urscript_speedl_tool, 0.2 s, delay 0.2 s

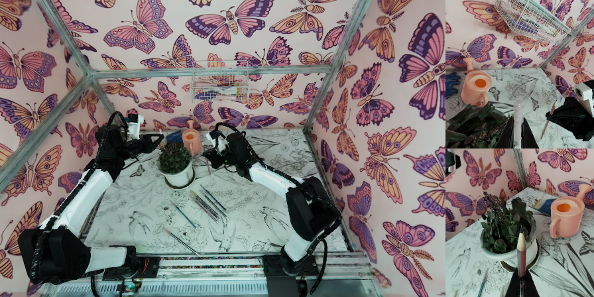R -87 636 503, -82 36 45, 55 28 78, 6. L -260 543 519, 64 26 73, 73 -50 -46, 8. Camera 864, -2 77 64, 100 2 0

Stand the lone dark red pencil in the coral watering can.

speedl(in_tool([0.075, 0.046, 0.061, -0.04, 0.26, -0.16]), a=5) # right
rq_move(255) # right
speedl(in_tool([0.028, -0.109, -0.012, 0.16, -0.23, -0.01]), a=5) # left
rq_move(255) # left
